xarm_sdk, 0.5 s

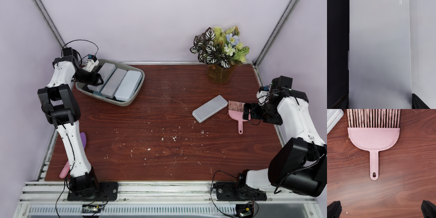R 278 -392 143, 25 -5 -97, -19 -98 0, 94. L 545 381 80, 39 -27 -88, -35 -93 13, 69. Camera -111 10 846, 53 0 -85, 0 -100 0
right.set_servo_cartesian([278.0, -392.3, 142.6, 180.0, -14.5, -11.0])
right.set_gripper_position(849)
left.set_servo_cartesian([545.4, 380.7, 80.1, 171.8, -27.1, -16.9])
left.set_gripper_position(619)

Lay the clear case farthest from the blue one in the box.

right.set_servo_cartesian([278.2, -392.3, 142.6, 179.9, -14.5, -11.1])
right.set_gripper_position(850)
left.set_servo_cartesian([546.5, 383.0, 65.9, 172.3, -27.4, -17.4])
left.set_gripper_position(442)
